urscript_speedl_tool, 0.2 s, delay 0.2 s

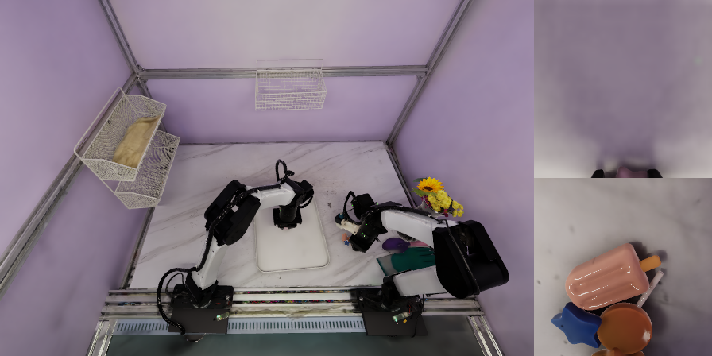R 330 848 333, 0 100 -1, 71 0 71, 32. L 62 845 409, -3 100 -2, 100 3 6, 20. Camera 861, -1 79 61, 100 1 0

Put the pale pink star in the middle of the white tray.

speedl(in_tool([0.009, 0.001, -0.005, -0.02, 0.04, 0.00]), a=5) # right
rq_move(197) # right
speedl(in_tool([-0.002, -0.006, 0.002, 0.03, 0.02, 0.00]), a=5) # left
rq_move(159) # left
